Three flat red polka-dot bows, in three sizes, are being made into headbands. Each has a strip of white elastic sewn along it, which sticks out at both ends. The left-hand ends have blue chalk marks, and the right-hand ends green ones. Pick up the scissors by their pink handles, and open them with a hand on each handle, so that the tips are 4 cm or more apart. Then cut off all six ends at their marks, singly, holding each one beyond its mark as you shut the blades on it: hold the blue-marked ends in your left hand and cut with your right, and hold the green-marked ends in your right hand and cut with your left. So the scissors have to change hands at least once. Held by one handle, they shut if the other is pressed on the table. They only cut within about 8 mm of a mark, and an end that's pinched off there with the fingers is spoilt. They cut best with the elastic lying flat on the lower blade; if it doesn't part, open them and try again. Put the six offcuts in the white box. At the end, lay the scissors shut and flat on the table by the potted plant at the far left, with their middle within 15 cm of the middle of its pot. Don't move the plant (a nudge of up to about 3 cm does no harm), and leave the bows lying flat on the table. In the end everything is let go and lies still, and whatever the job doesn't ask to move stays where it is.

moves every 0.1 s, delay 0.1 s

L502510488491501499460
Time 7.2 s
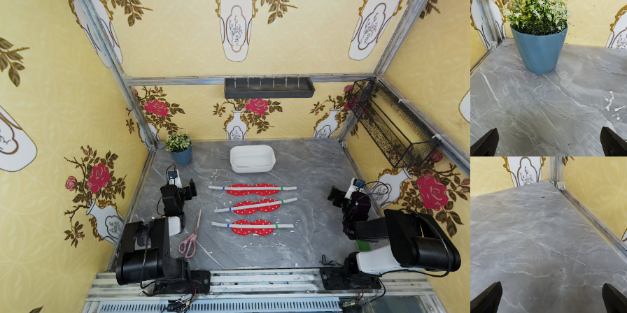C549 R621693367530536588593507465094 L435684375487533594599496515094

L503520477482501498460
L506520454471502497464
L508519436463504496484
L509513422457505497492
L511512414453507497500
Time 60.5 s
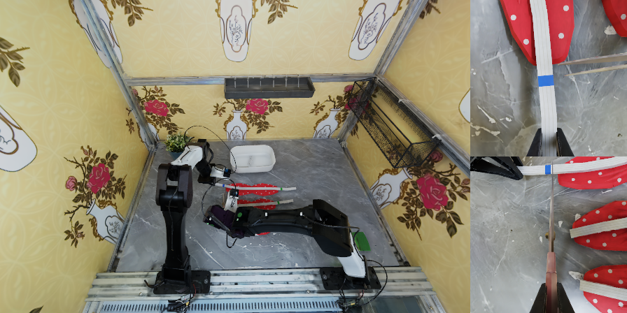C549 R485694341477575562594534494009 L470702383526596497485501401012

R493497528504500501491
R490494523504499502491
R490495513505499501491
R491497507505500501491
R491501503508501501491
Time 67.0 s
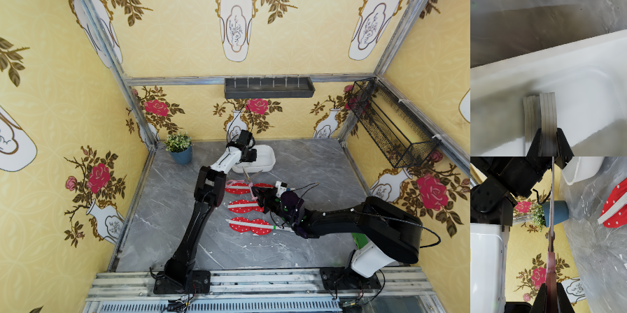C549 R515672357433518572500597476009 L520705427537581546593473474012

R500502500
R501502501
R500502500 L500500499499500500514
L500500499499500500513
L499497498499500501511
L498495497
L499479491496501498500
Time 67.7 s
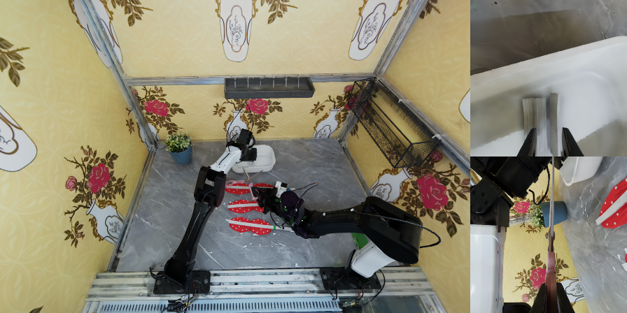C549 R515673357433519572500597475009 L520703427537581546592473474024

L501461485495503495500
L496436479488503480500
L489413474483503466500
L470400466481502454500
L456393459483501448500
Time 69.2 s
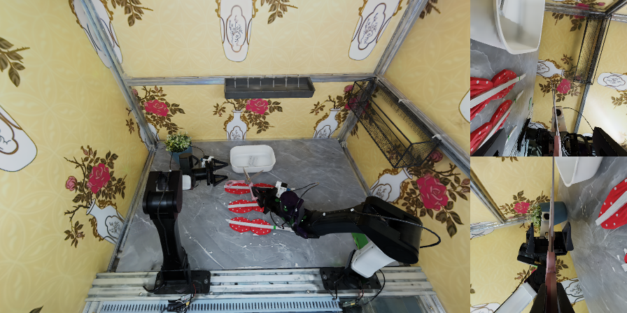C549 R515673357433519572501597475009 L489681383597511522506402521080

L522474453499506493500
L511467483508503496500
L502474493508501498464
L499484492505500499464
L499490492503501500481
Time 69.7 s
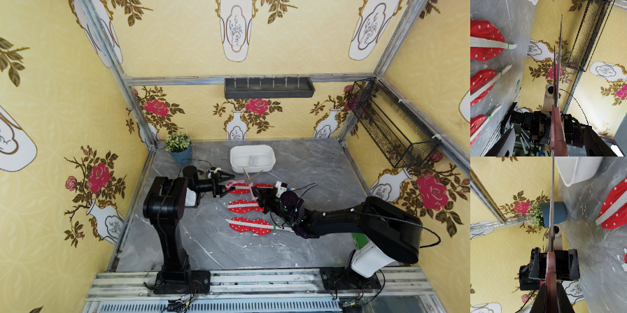C549 R515673357433519572501597475009 L496678369599505516500404528054

L499492492503501500500
L499492492503501500500
L499492493504501500500
L499494494503501500500
L499497496
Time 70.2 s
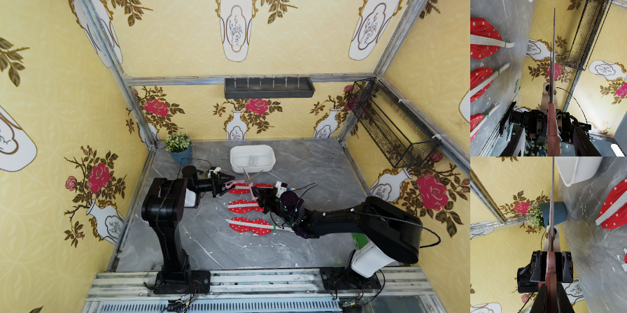C549 R515673357433519572501597475009 L496676368599504516500404527045

L499500497
L499500498
hold
hold
hold
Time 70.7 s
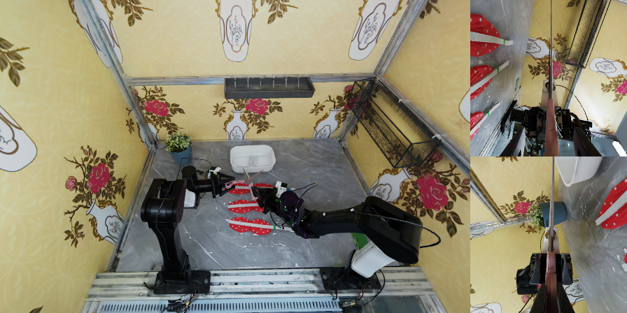C549 R515673357433519572501597475009 L496676367599504515500403526045

hold
hold
L500500500500499500460
L500500500501498500460
L500500500501498500478
L500500501501498500492
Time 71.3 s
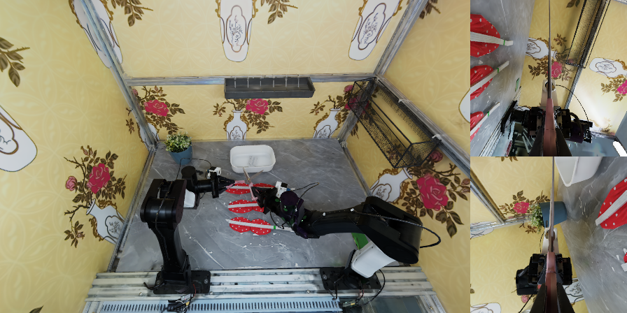C549 R515673357433519572501597475009 L496675367599504515500403525009

L501500501501498500492
L501500501500498500492
hold
hold
hold
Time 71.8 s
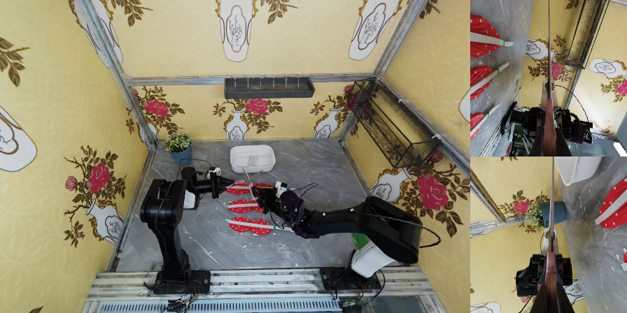C549 R515673357433519572501597475009 L496676367599504516500403525009

hold
hold
hold
R501499501500500501540
R500499501500500501540
R500501500499500500540
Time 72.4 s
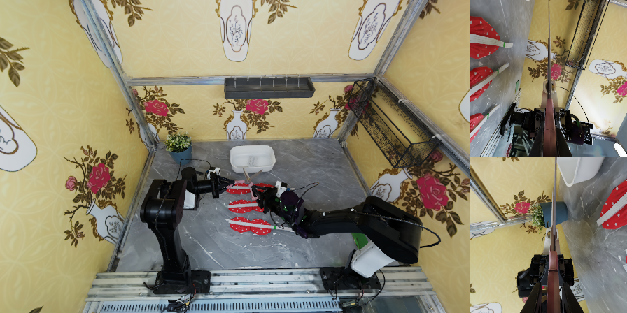C549 R515672358433517572500597477033 L496676367598504518499403525009

R502508498498500498523
R502510498497500498516
R502510497497499498506
R502510497497499498500
R502510497497499497500
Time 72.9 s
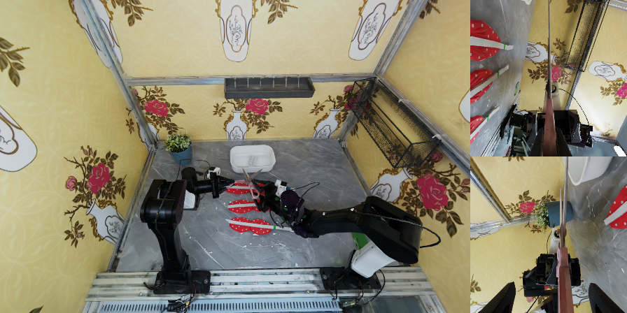C549 R514670358433515573498597477069 L496676368598504519499403525009

R502510498498499497500
R502508498
R501505498
R508503500
R514501501
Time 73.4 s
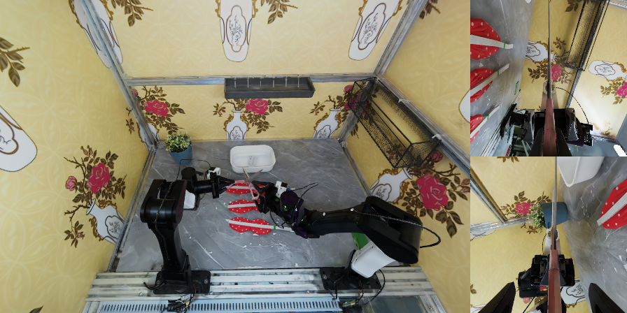C549 R515673358433518572500597475069 L496676367598504518499403525009

R528499502
R537493502
R533490498506495499500 L500504498499500501492
R523491493509490495500 L501508495498500503492
R511500480516476483491 L504508481500499509492
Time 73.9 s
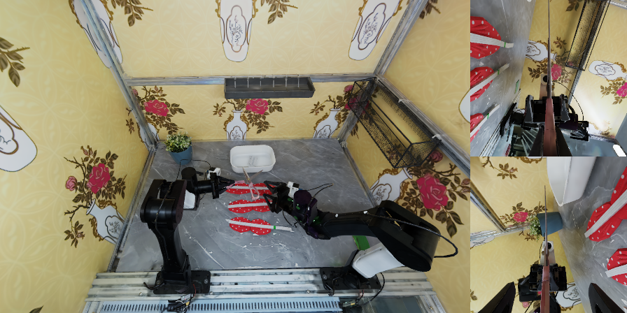C549 R529675359435521573502596473069 L496676367598505518500404526009

R508508470523465473491 L508506469503498515492
R515518461529455462494 L512503452508496524492
R520526455532449455500 L516507442510494531492
R522528450535444452500 L515515434511492537492
R522530446535441451500 L511522433511490541492
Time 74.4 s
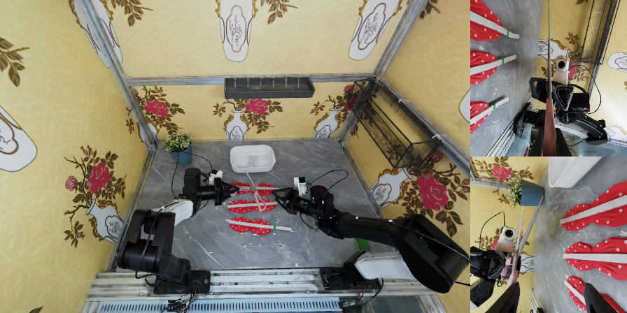C549 R539680351421533551542591506061 L502669351595521522519403513009

R520526450537439453500 L506525437512487543492
R521522453539437454500 L502524443513484544492
R523526458540437451500 L500524445512483543492
R525530462541437449500 L498521448512481542492
R522536465537441450500 L499514449514481540492
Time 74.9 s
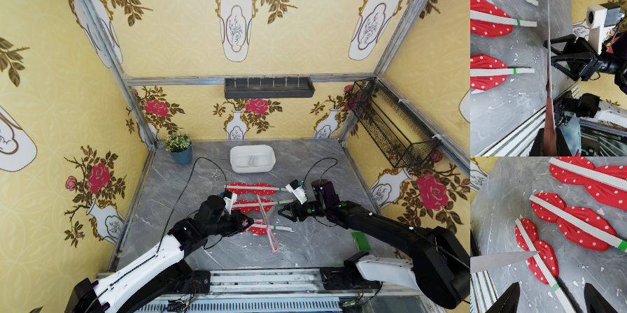C549 R546689339425562522559547565061 L513669317580554528558419492009

R518541467532445453500 L501506451517481537492
R514541476521461466500 L504508459519482533492
R512534489513478480500 L506509466521483529492
R508528499508490490500 L500511487520483521492
R502526499505494495500 L495509500518485515492
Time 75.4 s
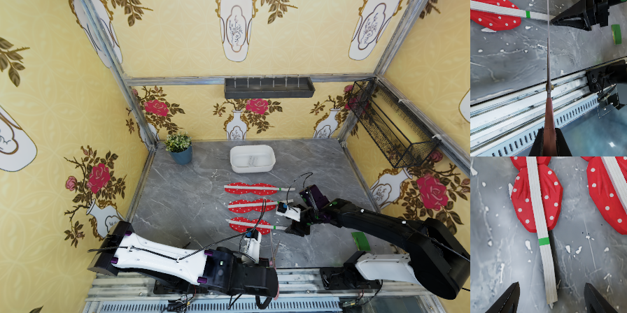C549 R551702330450586511528504596061 L522674285549579536587455480009

R498521502504495498500 L490503514515487508492
R495516503504496500500 L491499516512491505492
R494510504504497501481 L493496515510494502492
R495505503503497501481 L496495512509496502492
R495501502503497501490 L497495511509497502492
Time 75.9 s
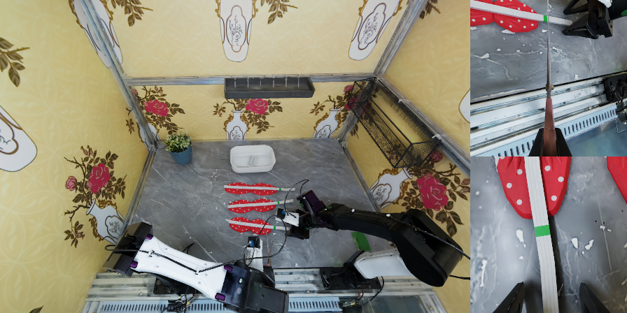C549 R552710330453587511526502597047 L521677285538580546592464486009

R496500501502497501500 L497495510508497502492
R497501499 L498496509507498501492
R497501498 L498498507506499501492
R498502497 L499499505504499501492
R498501498 L500500502
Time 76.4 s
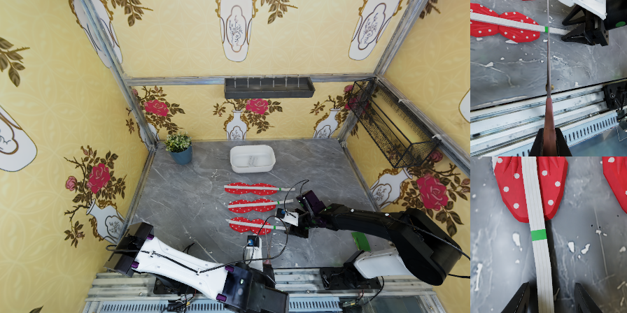C549 R552710330452587512525500597042 L521675287537577552593465486009

R498501498
R498500499
hold
hold
hold
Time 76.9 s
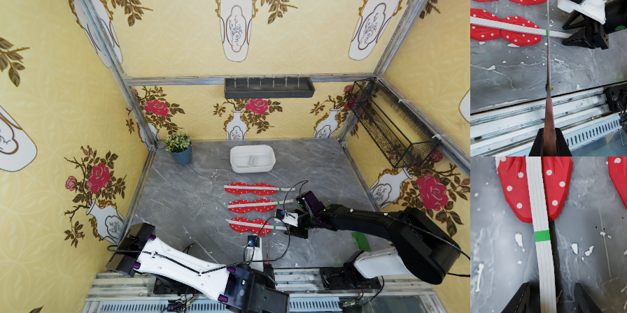C549 R551711330452587512523500597042 L521676287536576554593466486009

R500499499500498500460 L501502500
R500499498500496500460 L501504501
R500500498500495500480 L504509502
R501500498500495500489 L505514504
R501499498499497500489 L507521505
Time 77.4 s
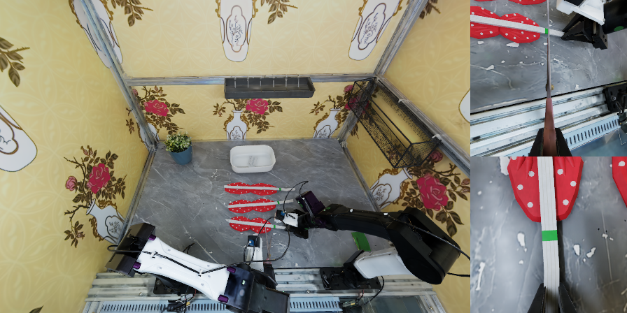C549 R551711330451587511520498598011 L521676287537576553593465486009

R501500499498498500489 L507527508
R501499498497499499490 L508529509
R501497498497500497490 L509529508
R503493496496500491490 L510527506
R504488496495501486490 L509526505499503501492
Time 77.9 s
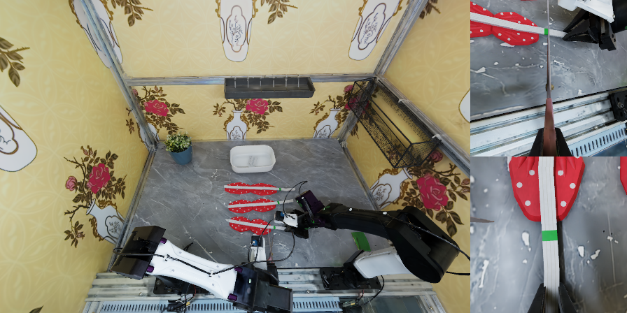C549 R551711329452588508516500599011 L525683290536576555593465487009

R501483500497501482490 L506523504499503502492
R501481503498503480490 L504519503499503502492
R505487502498504482490 L501515501498503502492
R510493500498505485490 L499513500498502502492
R512499498498505489490 L497512500498502503492
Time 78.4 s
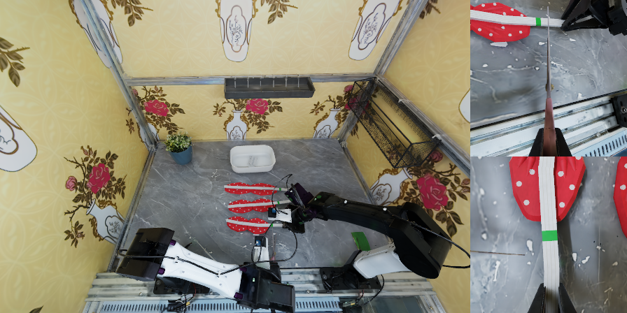C549 R548704330467594505513499599011 L528687291537575555592464486009

R510500498499504492490 L496512500498502503492
R506499500500504495490 L496512500498502503492
R503497503501503497490 L495512500498502503492
R501497504501503498490 L496510500498502503492
R500496505502503499490 L497506499499501503492
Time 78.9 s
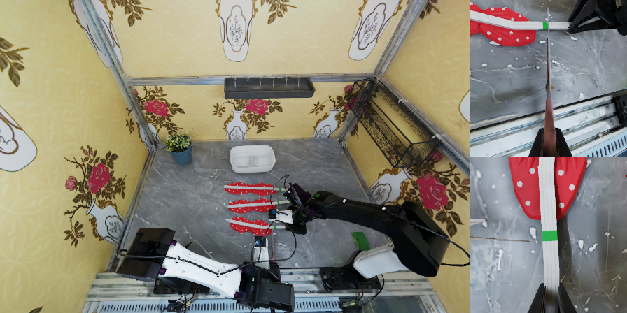C549 R551704328474596503515501599011 L527689292537575554592464486009

R500497504 L499503499
R500498502
R500498501
R499498501
R499498501
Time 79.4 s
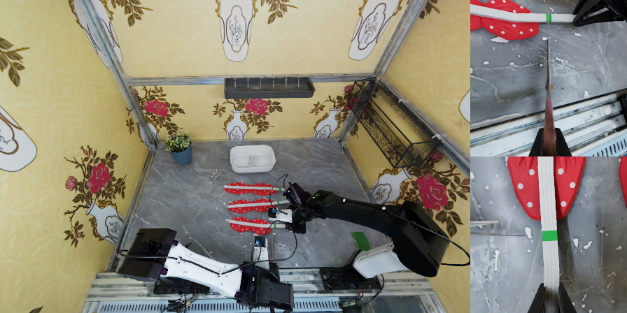C549 R551704329475597505517500598011 L527690292536576553593466485009

R499498501
hold
hold
hold
hold
hold
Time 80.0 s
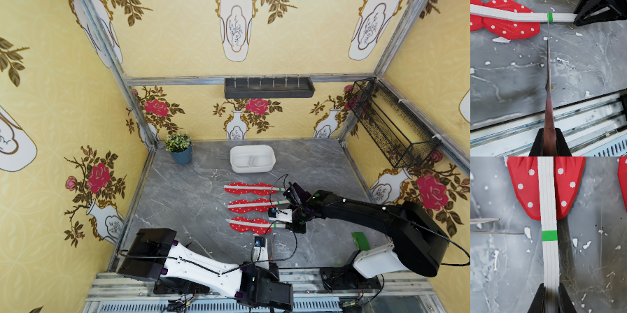C549 R551704329475597505518500598012 L526690292536577553593467485009

L501498500
L501498500
L501498500
L502498500
L502498500
L502499502
L503500505
L506502512502499498492
L508505519503499498492
L510507525505499498492
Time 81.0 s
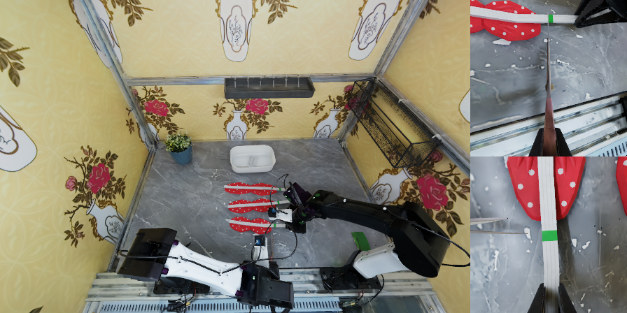C549 R551703330475597505518499598012 L527690293536576554593466486009

L509510529506499499492
L507510526506499499492
L506509522506500499492
L504506513506500499492
L502505508507500499492
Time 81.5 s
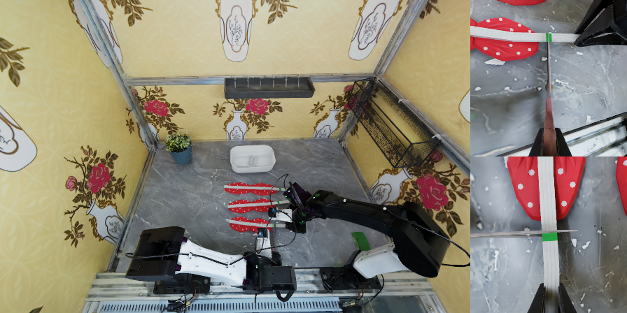C549 R551703330475597505518499598012 L530693301535574558593466487009

L501508504509498499492
L500511501512497499492
L500513499514495498492
L499515498515494497492
L498516498513493497492
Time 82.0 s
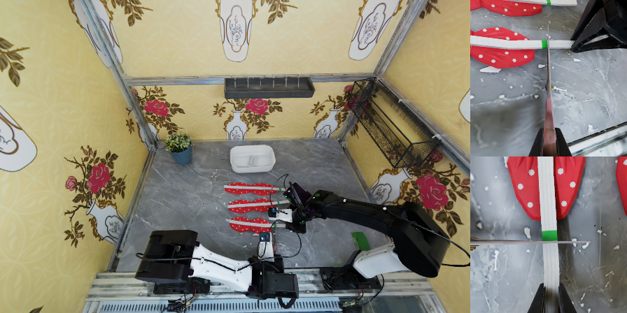C549 R551703329475597505518499598012 L532695302534565567593467484009

L498517499511494497492
L496516499507495498492
L496515499504496499492
R501502498 L495511500503497500492
R502502499 L496502502503498498492
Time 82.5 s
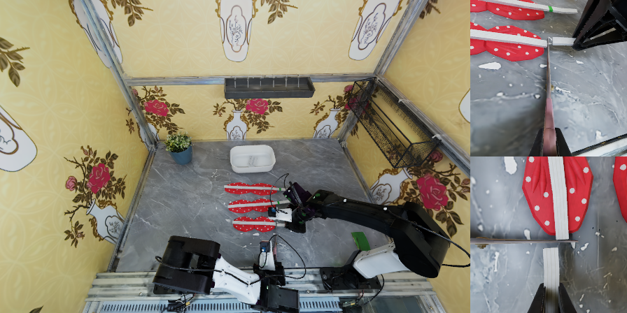C549 R550703330474596505518499598012 L533700301532557576593467485009

R502502499 L497500502
R502502499 L497501502
R502502499 L496501503
R502502499 L496501503
R502502499 L496501502
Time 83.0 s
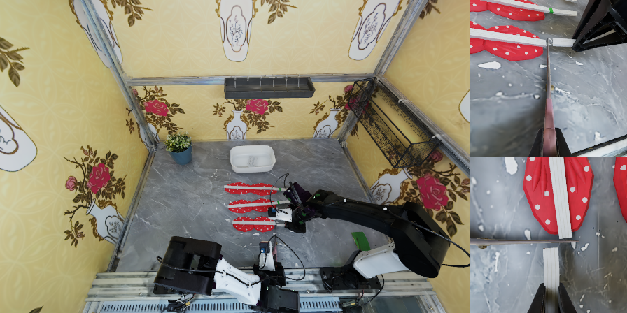C549 R550703330474596505518499598012 L533700301532555577593465486009

R502502499 L497501502
R502502499 L498501501
R502502499
R502502499
R502502499
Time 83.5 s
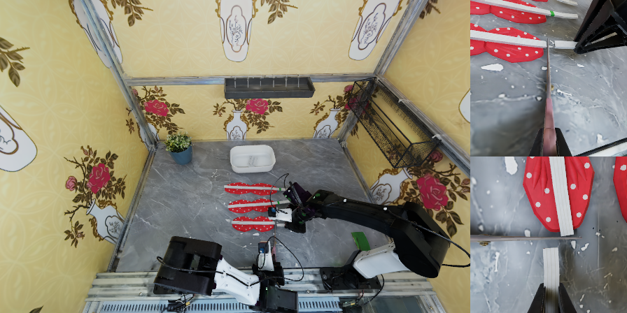C549 R550703330474596505518499598012 L532700301532554578593465486009

R502502499
R502502499
R502502499
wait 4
R503498499500499505490
R506496497500499511490
R512489497502499518490 L502500499
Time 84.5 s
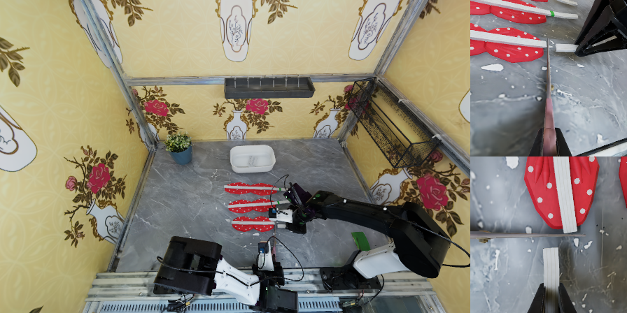C549 R552704329474596504517500599012 L532700301532554578593465486009

R514481500505499524490 L504500499
R505467510505502522490 L508496498
R495456518504505518490 L511492497499500501492
R481452541502515516490 L508475495499500503492
R474450561500525516490 L504458493499500504492
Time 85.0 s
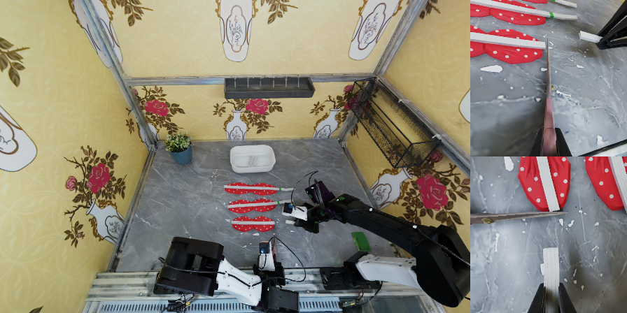C549 R558697331456589511525500597012 L533700301531553579593467486009

R469460579499534516490 L506434490499500500492
R467470587498538517490 L508416488498501496492
R465479591499541517490 L510418495496500489492
R465481596500543517490 L508429503495499484492
R464481601502544517490 L498454526493496478492
